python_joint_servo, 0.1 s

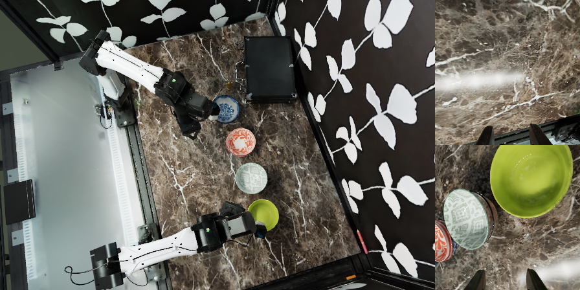R joints 2 79 61 -44 -15 39, 332 -255 161, 45 26 -86, -45 -76 -47, 34. L joints -40 95 83 -63 12 -48, 252 49 166, 4 -32 -95, 11 -94 32, 33. Camera 251 -294 1132, 8 27 -96, 96 -27 0
right.servo_j([0.036, 1.377, 1.071, -0.771, -0.257, 0.674])
right.gripper.move(0.034)
left.servo_j([-0.698, 1.662, 1.446, -1.099, 0.209, -0.831])
left.gripper.move(0.033)

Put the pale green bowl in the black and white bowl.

right.servo_j([0.034, 1.368, 1.068, -0.738, -0.261, 0.673])
left.gripper.move(0.034)
